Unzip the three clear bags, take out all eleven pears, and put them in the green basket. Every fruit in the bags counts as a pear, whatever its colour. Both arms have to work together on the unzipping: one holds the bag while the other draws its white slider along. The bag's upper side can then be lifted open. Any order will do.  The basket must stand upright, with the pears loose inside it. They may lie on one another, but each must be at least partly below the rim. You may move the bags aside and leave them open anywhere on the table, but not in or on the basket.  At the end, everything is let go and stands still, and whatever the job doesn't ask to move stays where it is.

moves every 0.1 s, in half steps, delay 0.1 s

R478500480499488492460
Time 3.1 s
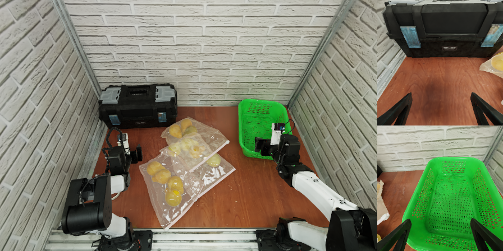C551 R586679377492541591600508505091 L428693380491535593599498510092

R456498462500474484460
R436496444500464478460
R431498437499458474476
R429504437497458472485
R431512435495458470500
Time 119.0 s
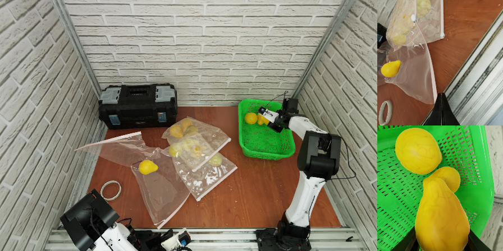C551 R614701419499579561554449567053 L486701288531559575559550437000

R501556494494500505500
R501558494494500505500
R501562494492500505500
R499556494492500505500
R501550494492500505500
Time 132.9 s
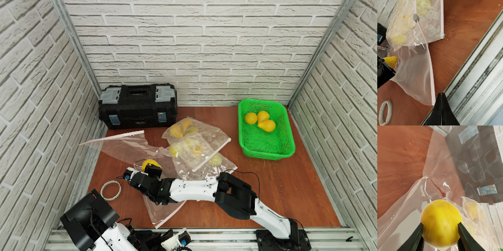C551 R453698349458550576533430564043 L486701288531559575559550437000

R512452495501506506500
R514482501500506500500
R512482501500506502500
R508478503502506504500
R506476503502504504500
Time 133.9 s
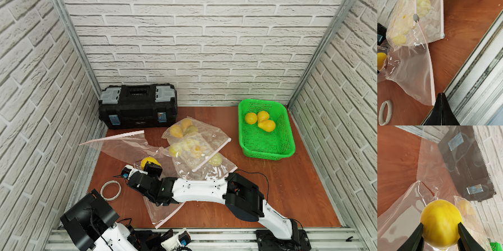C551 R455692348459549577536431563043 L486701288531559575559550437000

hold
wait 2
R530472495496506500500
R563444491492510503500
R596422496488514505500
R611410503489516507500
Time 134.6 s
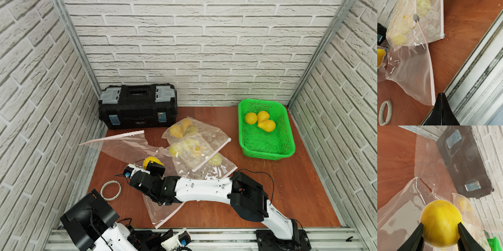C551 R462686346461551577537433564043 L486701288531559575559550437000

R604436515487518507500
R599476526484518504500
R589510529484516498500
R584530530481512496500
R577526528482510500500
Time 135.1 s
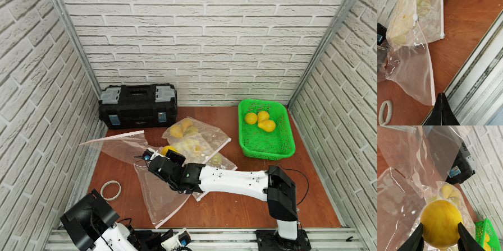C551 R482674352469553579549438561043 L486701288531559575559550437000

R576516530482508504500
R572510533484508506500
R570508533484508506500
R568512531484508506500
R568516531484508504500
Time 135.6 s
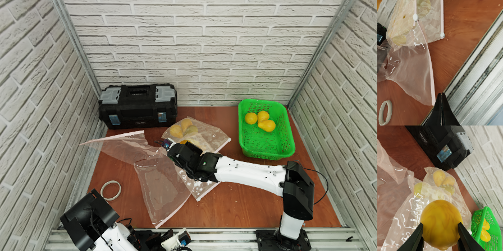C551 R497674360475558578556444560043 L486701288531559575559550437000

R570518531482506504500
R570518531482506504500
R570516531482506504500
R567516529484506504500
R565518529484504504500
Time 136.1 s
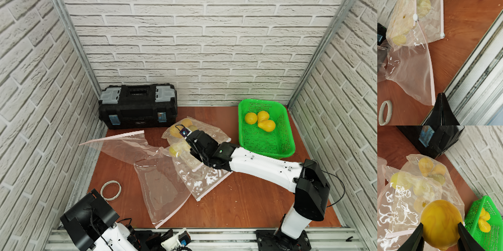C551 R515674370481563576565451558043 L486701288531559575559550437000

R567518529484504504500
R567518529482504504500
R565516529482502504500
R563518530482502502500
R565518527482502502500
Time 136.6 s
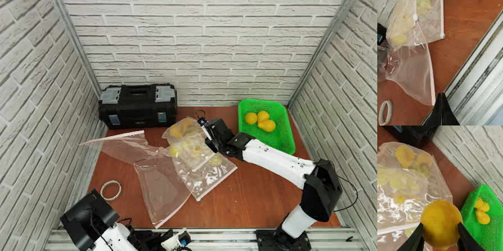C551 R531674379486567573573457553043 L486701288531559575559550437000

R563518528482500502500
R563512530484500504500
R562506532484500506500
R558502534486500505500
R556498536487502507500
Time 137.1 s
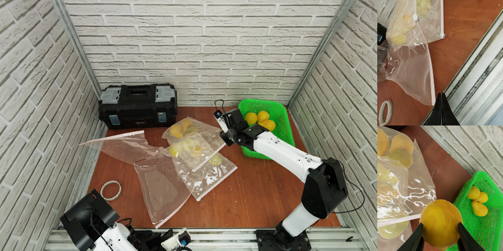C551 R547676385491573568577462551043 L486701288531559575559550437000

R554498541487502507500
R554506541487500507500
R556518540483500506500
R556528540480500504500
R554528541480500504500
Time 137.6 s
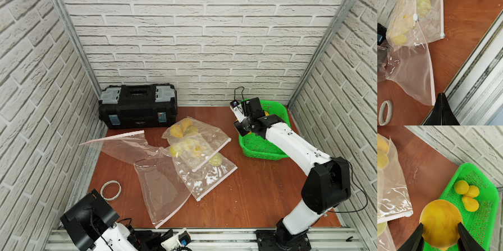C551 R564673395494575566584468544043 L486701288531559575559550437000

R554524541481500506500
R556524540481502506500
R556524540481502508500
R553540541481502506500
R551554541481500508500
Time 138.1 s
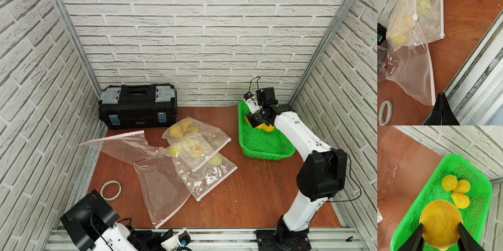C551 R580672404498579561588473538043 L486701288531559575559550437000

R545564542481500508500
R526582539483496506500
R510592537488492505500
R498600534492490505500
R489576529496490504500
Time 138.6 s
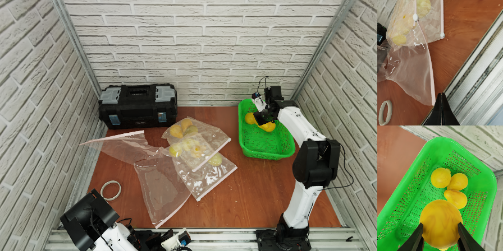C551 R589683410500583556590476536043 L486701288531559575559550437000

R487576528496490504500
R485572528498492504500
R487576526498492504500
R486574520496492504500
R487568513496492504500
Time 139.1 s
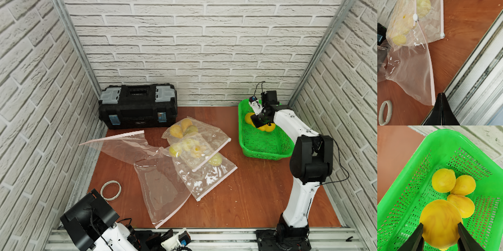C551 R588691413499583556590476536043 L486701288531559575559550437000

R487560511496492504500
R487556509496492504500
R487552509494492505500
R489554507494492505500
R488554505494492503500
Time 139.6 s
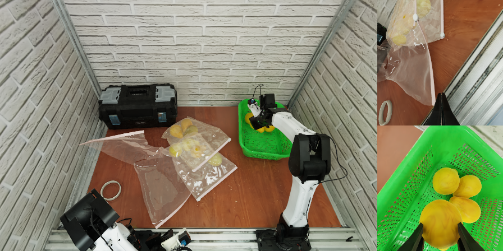C551 R588695414499582557590476536043 L486701288531559575559550437000

R488558503494492503500
R488560503494492503500
R490556503494494503500
R490548503494494503500
R488542503494494505500
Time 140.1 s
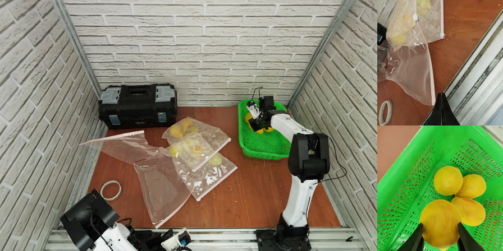C551 R588699414499582557590476537043 L486701288531559575559550437000

R488540503494494505500
R488540501492494503500
R490540501492492503500
R490536499492494503500
R492520501496494502500
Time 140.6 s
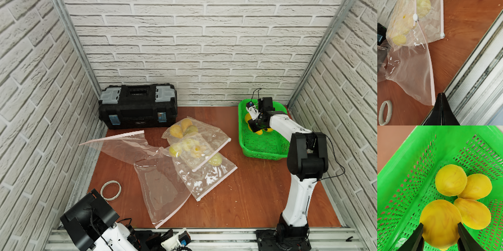C551 R587703414497584554590478539043 L486701288531559575559550437000

R494504503
R498496502
hold
hold
hold
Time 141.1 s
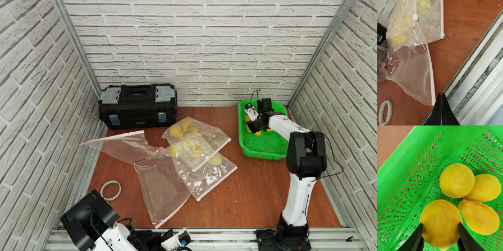C551 R587704414495584554589479540043 L486701288531559575559550437000

hold
R502498500500502500525
R502498500500502500525
R502498500500502500516
hold
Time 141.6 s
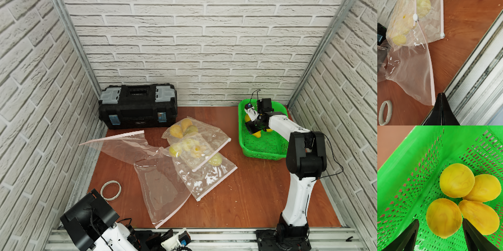C551 R587704414495584554589479541067 L486701288531559575559550437000

hold
hold
R500452484
R499406468
R497368450
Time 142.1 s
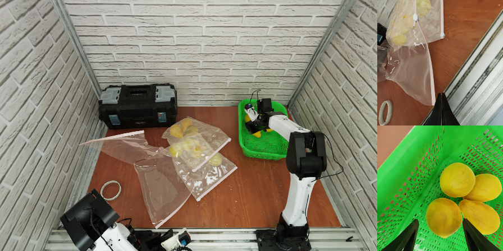C551 R587703413495585552589480541068 L486701288531559575559550437000

R492332443
R476346428506490499495
R463382411500478496495
R446438403493462491492
R438480402489452487492
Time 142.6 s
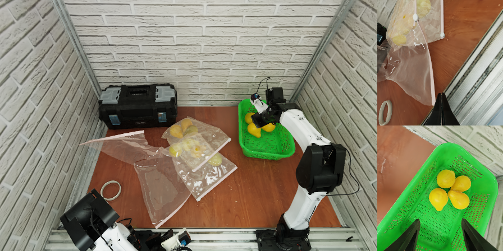C551 R584675402493581558586476545061 L486701288531559575559550437000

R434506406489446487492
R433508413491444487492
R429498417495442488492
R427490419499442488492
R427490419499442490492
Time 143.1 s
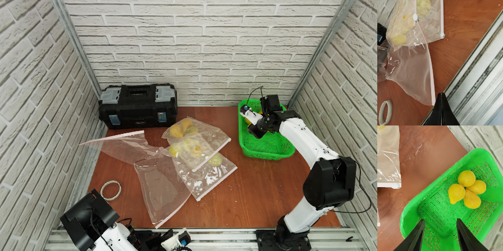C551 R574677388484585550568473568047 L486701288531559575559550437000

R431494419499442490492
R433498418497442490492
R433500416497442488492
R433498414495442488492
R433498413495442488495
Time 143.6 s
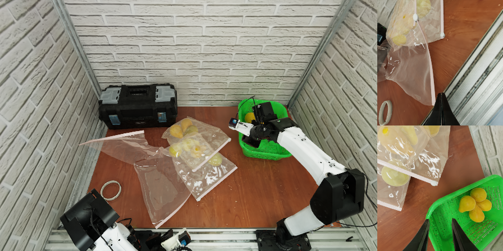C551 R560676373473587542535469588031 L486701288531559575559550437000

R436500410495444488500
R438502408495444488500
R438504408495444488500
R440504410495444488500
R443506411495444488500
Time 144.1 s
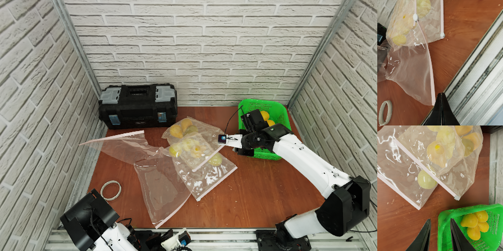C551 R548676360467589531501467594029 L486701288531559575559550437000

R445506411493442487500
R447508415493442487500
R449508417495442486500
R450506425495442488500
R450506429495444488500
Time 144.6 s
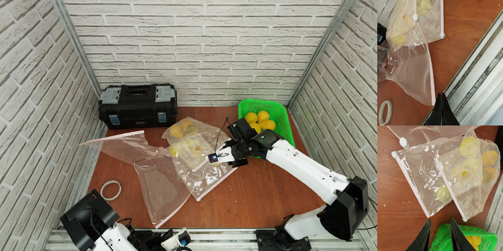C551 R537677347465592518466469589029 L486701288531559575559550437000

R446512429495452488500
R438518430495460490500
R436520430495468492500
R441526440495472492500
R447528455497476492500
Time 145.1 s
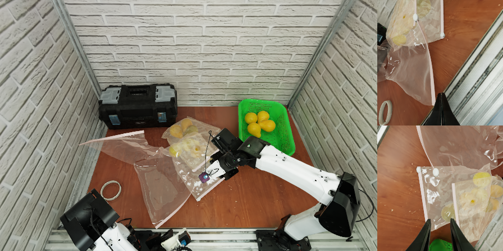C551 R526680335466594508444473578029 L486701288531559575559550437000

R454526467499480494500
R459520476502482496500
R466512481502484498500
R477506488502488498500
R481504490502490498500
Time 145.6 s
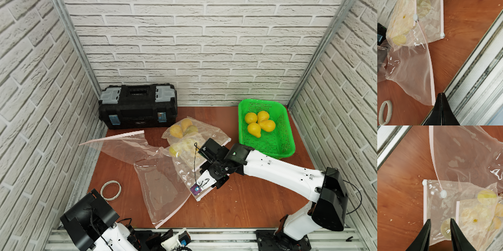C551 R519685330469595503434476571029 L486701288531559575559550437000

R481502490502490498500
R480504486502490498500
R480504486500490498500
R483504488500490498500
R483504488500490498500
